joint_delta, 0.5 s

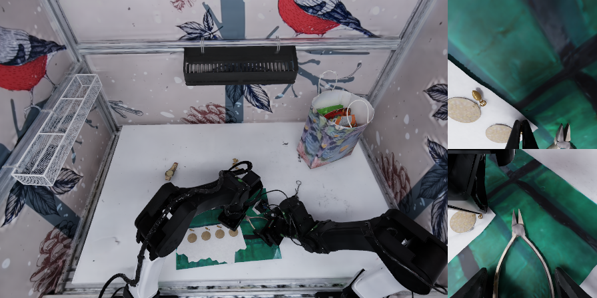R joints 38 88 24 19 -11 -12, 248 -67 18, 42 58 -70, 81 -58 0, 72. L joints -46 116 81 -54 1 -101, 254 32 19, -1 0 -100, 82 -57 -1, 4. Camera -123 64 886, 64 0 -77, -2 -100 -1

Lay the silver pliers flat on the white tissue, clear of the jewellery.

R502499499502505505477 L500500500500500500515
